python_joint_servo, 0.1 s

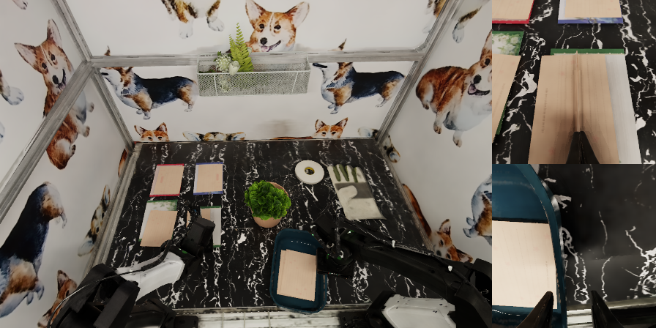R joints 38 71 39 -57 -1 52, 139 -185 58, 1 3 -100, -20 -98 -3, 38. L joints -30 74 21 2 -24 -24, 280 223 42, 69 7 -72, 6 -100 -4, 2. Camera -121 66 894, 64 -1 -77, -2 -100 -1
right.servo_j([0.668, 1.231, 0.688, -0.987, -0.021, 0.902])
right.gripper.move(0.038)
left.servo_j([-0.530, 1.284, 0.361, 0.030, -0.414, -0.421])
left.gripper.move(0.002)

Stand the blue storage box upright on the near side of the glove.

right.servo_j([0.671, 1.228, 0.679, -0.950, -0.054, 0.890])
right.gripper.move(0.000)
left.servo_j([-0.523, 1.359, 0.357, 0.153, -0.363, -0.382])
left.gripper.move(0.000)
